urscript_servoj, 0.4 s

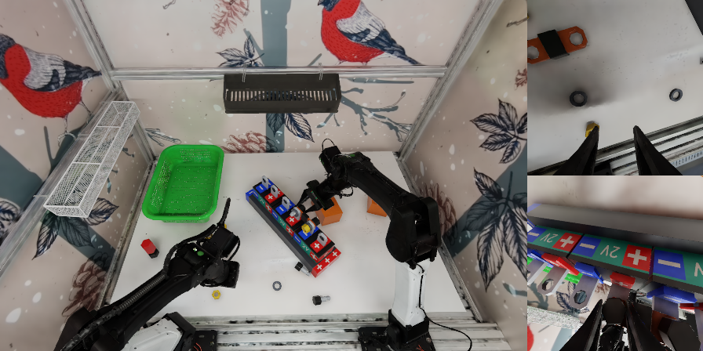R joints 20 118 104 -67 -40 72, 366 -65 140, -12 64 -76, -80 -52 -31, 26. L joints -35 62 38 -50 3 -25, 167 175 71, 18 -19 -97, -19 -97 16, 42. Camera -111 72 887, 64 -1 -77, -2 -100 0
servoj([0.3475, 2.0610, 1.8109, -1.1758, -0.6964, 1.2642]) # right
rq_move(181) # right
servoj([-0.6150, 1.0871, 0.6603, -0.8644, 0.0603, -0.4377]) # left
rq_move(137) # left

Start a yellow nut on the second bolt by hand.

servoj([0.3543, 2.0564, 1.7972, -1.1614, -0.7009, 1.2634]) # right
rq_move(254) # right
servoj([-0.5879, 1.1212, 0.6669, -1.0341, 0.0209, -0.5643]) # left
